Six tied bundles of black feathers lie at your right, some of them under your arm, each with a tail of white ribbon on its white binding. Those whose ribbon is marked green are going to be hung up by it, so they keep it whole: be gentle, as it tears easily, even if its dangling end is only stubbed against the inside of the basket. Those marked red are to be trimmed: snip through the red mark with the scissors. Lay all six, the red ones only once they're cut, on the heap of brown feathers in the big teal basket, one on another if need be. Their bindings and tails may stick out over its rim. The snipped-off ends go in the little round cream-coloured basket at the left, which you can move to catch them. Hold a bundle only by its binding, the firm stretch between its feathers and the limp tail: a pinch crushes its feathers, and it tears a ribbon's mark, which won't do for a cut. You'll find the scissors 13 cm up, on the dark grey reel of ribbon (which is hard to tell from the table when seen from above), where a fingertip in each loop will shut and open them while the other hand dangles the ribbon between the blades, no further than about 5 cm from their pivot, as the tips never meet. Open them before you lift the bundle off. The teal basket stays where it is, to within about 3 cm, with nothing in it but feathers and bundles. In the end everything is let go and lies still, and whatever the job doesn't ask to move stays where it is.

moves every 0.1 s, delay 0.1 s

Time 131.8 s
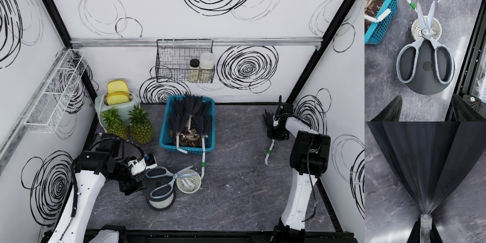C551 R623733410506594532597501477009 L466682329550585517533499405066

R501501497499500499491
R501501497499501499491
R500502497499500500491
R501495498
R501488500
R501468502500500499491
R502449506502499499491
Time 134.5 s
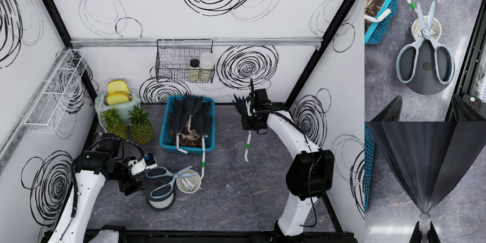C551 R574692397499590545600499503010 L466682329550585517533499405066

R461471485510500502491
R461470485510500502491
R460471487510500502491
R459472488510501502491
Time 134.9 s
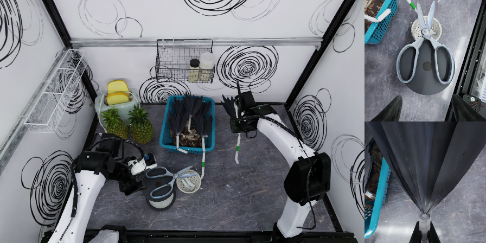C551 R561689392498588547600499508010 L466682329550585517533499405066

R459473491510501503491
R458473494511500504491
R458473498511500504491
R456475502511500504491
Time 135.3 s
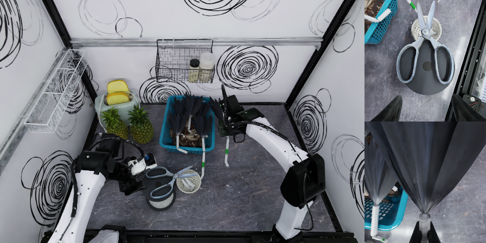C551 R547687388496587550599498513010 L466682329550585517533499405066

R454479506510500504491
R454485507509500504491
R455490507508499503491
R459490506508499504491
